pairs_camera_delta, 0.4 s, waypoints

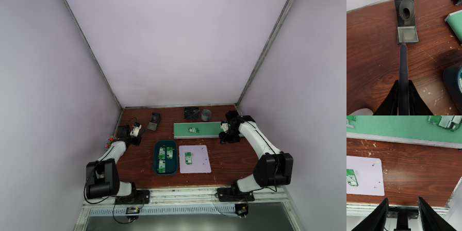R 345 174 816, 2 61 80, 99 -9 5, 55. L -251 162 918, 21 3 98, 95 25 -22, 16. Camera 898, -3 -64 -77

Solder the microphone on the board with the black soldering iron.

R: position x=+0 y=+0 z=+0 grip=+1 | L: position x=+11 y=-22 z=+8 rotation rx=+5.2 ry=+2.4 rz=+0.1 grip=-16
